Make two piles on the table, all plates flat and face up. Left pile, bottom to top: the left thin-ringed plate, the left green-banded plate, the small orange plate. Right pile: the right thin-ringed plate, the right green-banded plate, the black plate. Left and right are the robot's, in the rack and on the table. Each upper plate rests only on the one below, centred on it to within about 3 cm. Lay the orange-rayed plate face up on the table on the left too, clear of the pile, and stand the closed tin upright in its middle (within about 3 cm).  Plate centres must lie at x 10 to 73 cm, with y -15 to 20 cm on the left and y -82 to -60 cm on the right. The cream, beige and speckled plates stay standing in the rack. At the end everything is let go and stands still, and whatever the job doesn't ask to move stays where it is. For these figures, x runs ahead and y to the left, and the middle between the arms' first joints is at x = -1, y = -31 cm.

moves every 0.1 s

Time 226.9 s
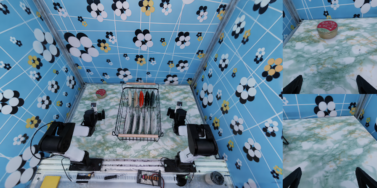C551 R573703378517542589598500482093 L413708375491544589600507506094

L508493498498501499460
L517485496496503498460
L530469492493505496460
L539454491492505494472
L543449483488505493480
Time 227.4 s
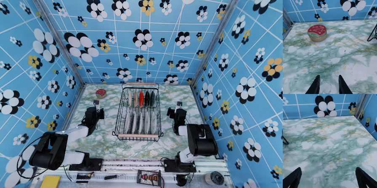C551 R573703378517542589598500482093 L424697374501547588600504497030

L543457472481505493494
L541468461476504494500
L540473455473504495500
L539477449473504496500
L538477447473503497500
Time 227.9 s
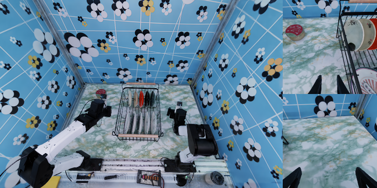C551 R573703378517542589598500482093 L446677362518564575598492483027

L539482444474503498500
L540487444474503499500
L540501445473502501500
L539509446473502502500
L534513452475500502500
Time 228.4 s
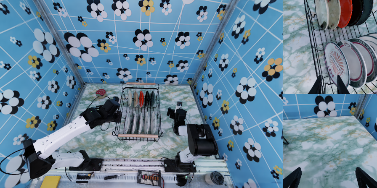C551 R573703378517542589598500482093 L468672342528582551595484474027

L529512457478499502500
L521509467483498501500
L515507474487498501500
L506502484492497501500
L501499491495497501500
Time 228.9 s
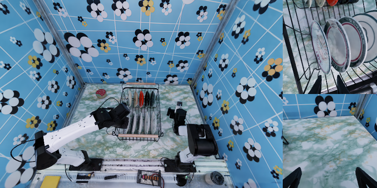C551 R573703378517542589598500482093 L477676331527590536595481475027

L498497496497497500500
L498497498
L498497498
L498496498
L498497499
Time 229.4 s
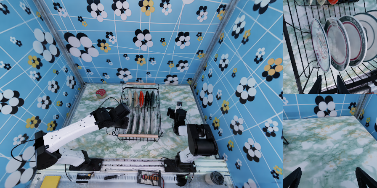C551 R573703378517542589598500482093 L476675331527590535595481477027

L499498499
hold
hold
hold
hold
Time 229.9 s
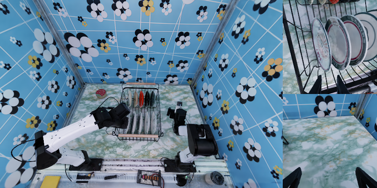C551 R573703378517542589598500482093 L476675331526590534596481478027

hold
L504509506
L508518512501500499500
L511528515
L512535516
L509533515
L509527514
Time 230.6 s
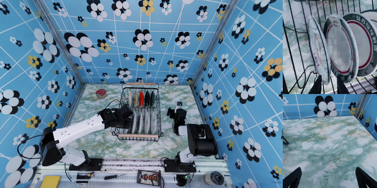C551 R573703378517542589598500482093 L479685334525591533596481479027

L507516510503501498500
L505509507503501498500
L502506505502501499480
L500507504501501500480
L498507503501501501490
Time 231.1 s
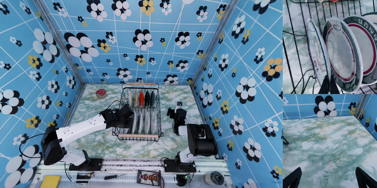C551 R573703378517542589598500482093 L480687336525590535596481479006

L502506502
L499505501501501496500
L495504501500501492500
L492502501500500490496
L489499501499500491500
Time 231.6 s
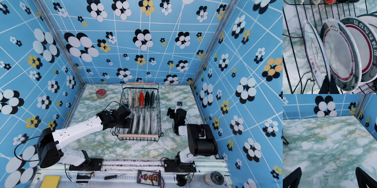C551 R573703378517542589598500482093 L480686336534587535593473476005

L491492500499499494500
L495484499498499498496
L498472499500499500496
L501459499501500500496
L503447506508504500496
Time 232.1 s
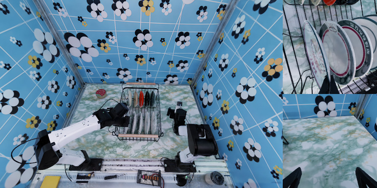C551 R573703378517542589598500482093 L480681336537587533592470477005

L503441512514507501496
L503440515519511502496
L503440518523513503496
L502440520526515504496
L501439522528515505496
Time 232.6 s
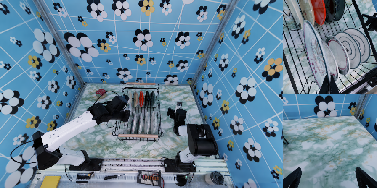C551 R573703378517542589598500482093 L482664340542581542588477458005

L498437525531517506496
L495435528533518506496
L488438530535519509496
L482437534538519510496
L472443535539519512496
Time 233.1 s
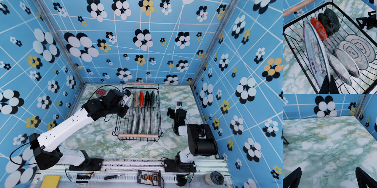C551 R573703378517542589598500482093 L478655348543574552575503434005

L465445534539519513496
L455457533538519515496
L450473531536519518496
L448490529533518522496
L450497529532518523496
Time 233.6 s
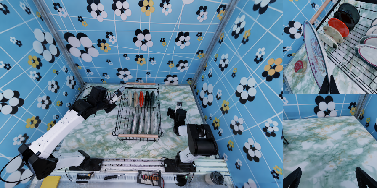C551 R573703378517542589598500482093 L456658360535569563556539427005

L453500529532519523496
L454499529532519523496
L457500529532519523496
L460502530533519523496
L466507530532520524496
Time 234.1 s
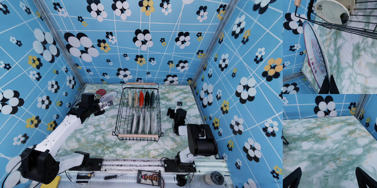C551 R573703378517542589598500482093 L433680366526570567527561426005

L469510530531520524497
L480510530530520522496
L487513531528519521496
L495512529526518518496
L499509528525516515496
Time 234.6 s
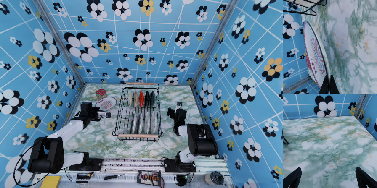C551 R573703378517542589598500482093 L423703368523569569494571430005

L502502528524512510496
L503499528523509506496
L504493527521506502497
L503489526520504500497
L503478525519503499496
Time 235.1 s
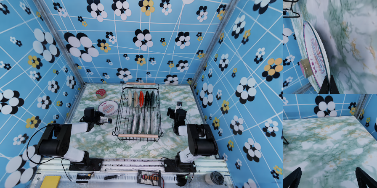C551 R573703378517542589598500482093 L423717369523568570482574435005

L503470525519502498496
L503466524517502498496
L503467522516502498496
L503471519513502498496
L503472517512501498496
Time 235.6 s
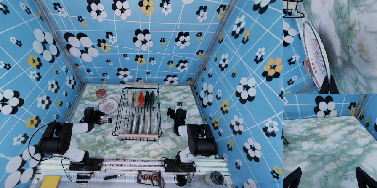C551 R573703378517542589598500482093 L423715371524563574482578440005

L502474516511501498496
L501477514510501498496
L501480512508500498496
L500484510506500499496
L500488507504500500496
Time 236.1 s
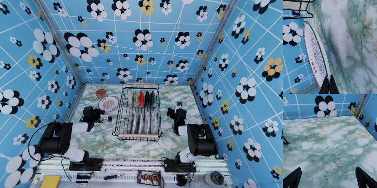C551 R573703378517542589598500482093 L423711375526557578483582446005

L500492504
L500497501
hold
L500502499
L500502499
L500502499
L500502499
L500502499
L500502499
L500502499
L499502499
L499512497498499500496
L500521495497499499496
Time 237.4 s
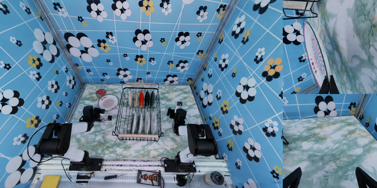C551 R573703378517542589598500482093 L423709376526555579483583448005

L500529494496498499496
L500536492495498499496
L499536490495498499496
L499532490497498500496
L499521492
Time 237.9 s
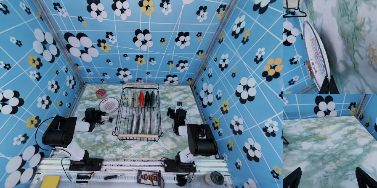C551 R573703378517542589598500482093 L423719374525559577484581443005

L499514494
L500506497500499500514
L501504498499499500512
L498506485497499500509
L495507473496499500500
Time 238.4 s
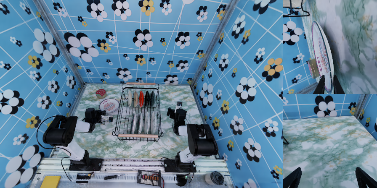C551 R573703378517542589598500482093 L423716376525555580484584447016

L492505464494498499500
L492508458491498497500
L493503462486494492510
L496503463479491487510
L504499465471488482507
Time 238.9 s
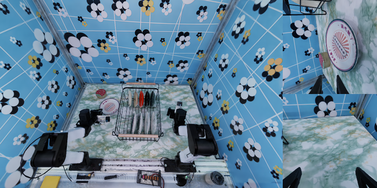C551 R573703378517542589598500482093 L421702370524548584493588453026

L508495470466485478500
L516493472462483476500
L522499468459482476500
L530505464456480477500
L533505462455478478500
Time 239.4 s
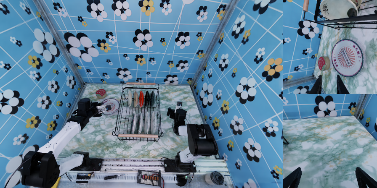C551 R573703378517542589598500482093 L433679368531556577525573437026

L537504460456476480500
L537504461456474482500
L539512460456474484500
L540517460457473487500
L542521458459472489500
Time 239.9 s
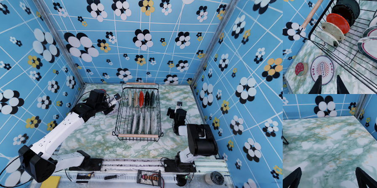C551 R573703378517542589598500482093 L458663359539569561555536425026

L544522459461472490500
L544526460464471491500
L544529462465471492500
L544534462467471494500
L544536464469470495500
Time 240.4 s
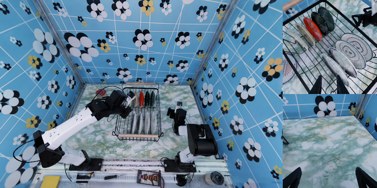C551 R573703378517542589598500482093 L486659345546576545574495433026

L542540465471471496500
L539543468473471498500
L533546473476473500500
L528548476478475501500
L518546482482479504500
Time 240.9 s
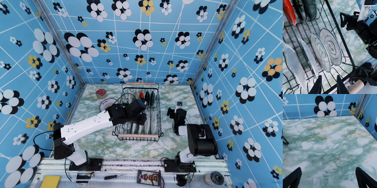C551 R573703378517542589598500482093 L507665332548581534585467459026

L512541488486482505500
L503533496492487507500
L495529499495491508500
L490528501497494510500
L488528501498496511500
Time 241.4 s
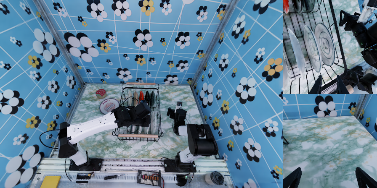C551 R573703378517542589598500482093 L512667330549581533587459472026

L488529500498497512500
L487529500498498513500
L488529499498499513500
L488525498497500511500
L490516497498500508500
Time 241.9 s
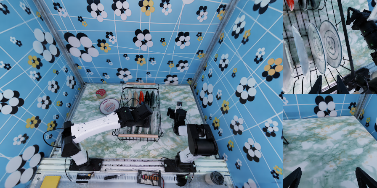C551 R573703378517542589598500482093 L511672331542585533590466474026

L492509497499500505500
L495504498
L498503499
hold
hold
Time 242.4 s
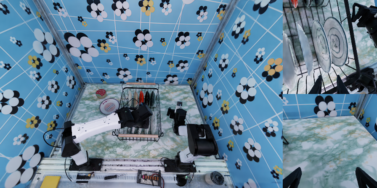C551 R573703378517542589598500482093 L509674330538586533592469475026

hold
L505509504500501499500
L510518508
L515525512500501498500
L520527513500501497500
L520522514500501496500
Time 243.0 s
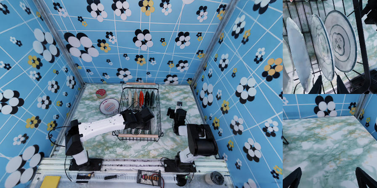C551 R573703378517542589598500482093 L511683332536588532592472474026

L519516514501501495500
L515506510501501494500
L511500506501501494500
L509496505500501495480
L508496504500501496480
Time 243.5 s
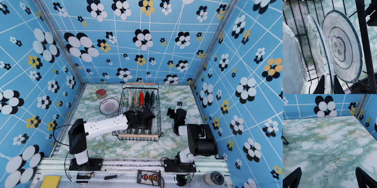C551 R573703378517542589598500482093 L514687334537587532592470474011

L507496504500501496490
L504496504
L501496504500500495500
L498496503500500492500
L495495503500499491490
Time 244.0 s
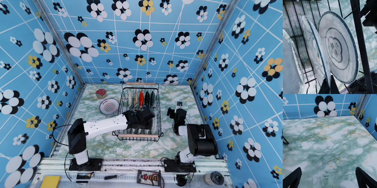C551 R573703378517542589598500482093 L515687334542585531590466472005

L490493503500498491495
L493485502500499493496
L495477501500499495496
L498465501501499497496
L500452501501499497496
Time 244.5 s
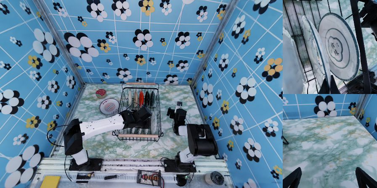C551 R573703378517542589598500482093 L514685334546584529588461473005

L506441504506499496496
L512439506510499495496
R498494498499500500460 L513443511513499495496
R496489497497501499460 L511446515515499496496
R494479495495502499460 L509447519516500497496
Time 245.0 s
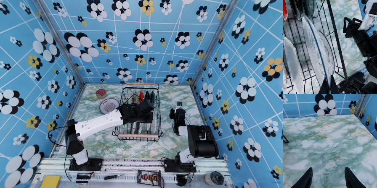C551 R572702377517544588598499482051 L517668337548580536587461471005

R492470494495503498472 L506446522518501497496
R491466489492504498481 L504444525520501497496
R490469482487505498494 L503443527521501496496
R489473476484506498500 L498440533524502497496
R488475471482506497500 L494436541527502498496
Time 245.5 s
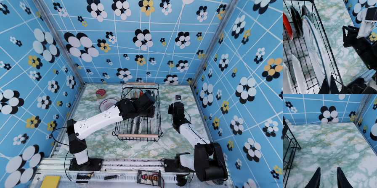C551 R565683376518546587598497482028 L518655344549573547586467462005

R486481466480506497500 L482436544529502501496
R484484463480506496500 L473437544530502504496
R482486461480507495500 L457445539529502510496
R482486460481507494500 L444445535529503513496
R482487459482507493500 L430448527527503515496
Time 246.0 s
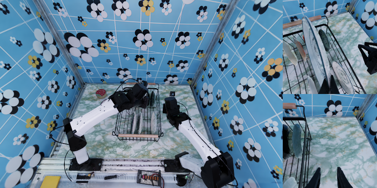C551 R552671367518559578598492484028 L505649360541568561587491452005

R483489459483507492500 L419454520526503518496
R482495458483507491500 L416465514523502520496
R482499458484508490500 L418475512520502522496
R482502458485508489500 L422486510517502523496
R483503458487508488500 L424493509516502523496
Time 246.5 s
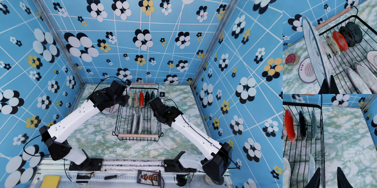C551 R536666354520571568598485487028 L473650365522569568583523450005

R485506460488508487500 L425499507514501523496
R487508462490508486500 L428499507515501523496
R492510467492508486500 L431498509516501522496
R495510471494508486500 L433499510516501521496
R500509476496507487500 L434501510515501522496
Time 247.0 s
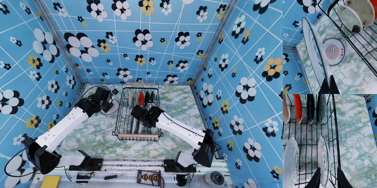C551 R523670342528577558596474488028 L441666364499574567570548448005

R501507480497506488500 L435502511515500522496
R505504485498505489500 L437505511514500523496
R506502488499505490500 L437507511514500523496
R509499492500504491500 L438508511514499524496
R511498494500503492500 L439509512514499525496
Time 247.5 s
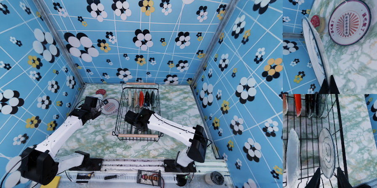C551 R519673338533577554594470485028 L414684361478574564554564445005

R513497496500502492500 L442510513514499525496
R513496497500501492500 L443512514514499525496
R512496497500501492500 L450512515515499523496
R512496498500500492500 L456512518516499521496
R510497498501500493500 L470509522517500516496
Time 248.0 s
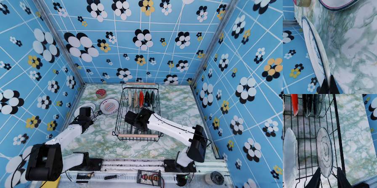C551 R521673337536576554593468484028 L394706356460570559536571440005

R508498499501500494500 L480505525518500512496
R505499499501500496500 L489495528520500508496
R503500500 L493488529521499505496
L494478528521498504496
L494471525520497503496
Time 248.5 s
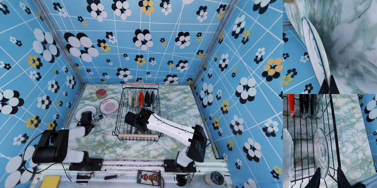C551 R522672337539574555592464484028 L391717357458567561530574440005

L495469522518497503496
L495470519516497502496
L495473517514497502496
L495474516514497502496
L495475515513497502496
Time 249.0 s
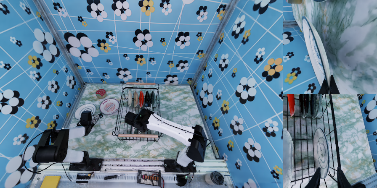C551 R522672337539574555592464484028 L391715360456563565529578445005

L496478513512498501496
L498482511509498501496
L499486508507499500496
L500492505504499500496
L501496504
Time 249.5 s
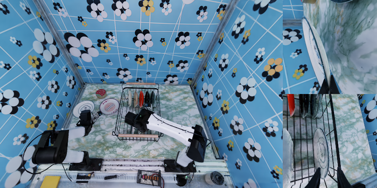C551 R522672337539574555592464484028 L390711362454556569529583452005

L501498502
L501499502
L501499502
L501499502
hold
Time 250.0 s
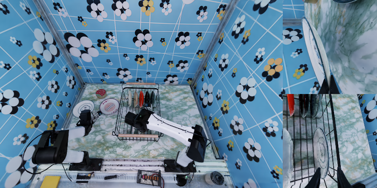C551 R522672337539574555592464484028 L390710363454556569530583453005

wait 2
L500502499
L500502499
L501502499
R505509504499500500500 L500512498498501500496
R509519508499501500500 L499522497497502501496
R511526512 L499529496497502501496
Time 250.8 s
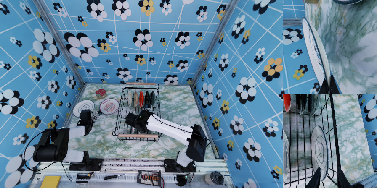C551 R525677338542574553590460484028 L390712364454556569530583453005

R510525516500501503500 L500534494496503501496
R506519516502500505500 L500531492497503501496
R503514515503499506500 L500527494498503501496
R499506511503499506500 L501517496500503501496
R496500508503499506500 L501509496500503501496
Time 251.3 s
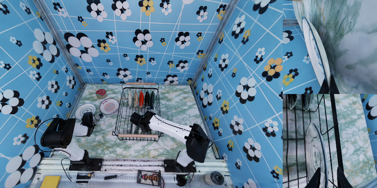C551 R529686341543574552590459484028 L389721363454558567529582450005

R495496506503499505479 L500502497500503501514
R497496504502499504479 L499500498500502501512
R499496503502500504490 L506501487498502500509
R500496502501500503500 L513503476497503500500
R497496502501500500500 L518502467496502500500
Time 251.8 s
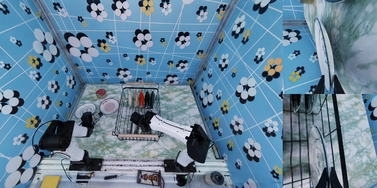C551 R528686342540575553591463484006 L390716364454551572528586457017

R495496501500500497500 L521508459493501499500
R492494501500500494490 L525502463491500494510
R490493502500500492495 L528498465490498489510
R492485502501500493495 L536493466487497481506
R496476502502501495495 L543490468483496475500
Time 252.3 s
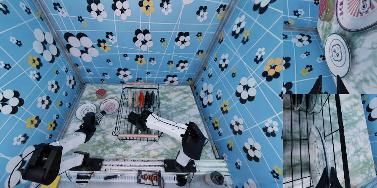C551 R525685342544574551589457485006 L405699360463547580539586467026

R499463503504501498495 L546491464478495471500
R500455504505501500495 L545496459474494470500
R503450507508503507495 L545503453470494470500
R505446512512505513495 L545504450469494470500
R508445517515507520495 L547503450469494471500
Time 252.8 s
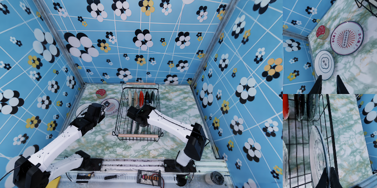C551 R525671344540574553591464482006 L428677356487563577572559463026

R511445520517509524495 L549502451469493472500
R513452520517509524496 L552507451467493473500
R510458521517508524496 L554509451467492474500
R509463523517509525496 L557515451467491476500
R510464525518509526496 L559519453467491478500
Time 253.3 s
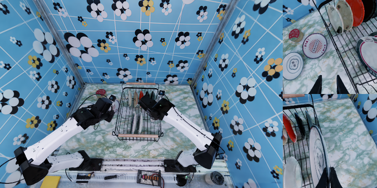C551 R534657350529574561593492465006 L455665346516576563590516458026

R515464529520511528496 L561527454467490480500
R519464531522513530496 L561530457467490482500
R526469535524515532496 L555532460469490486500
R530471538526516534496 L549531464472491489500
R534477541528517535496 L535529469476493493500
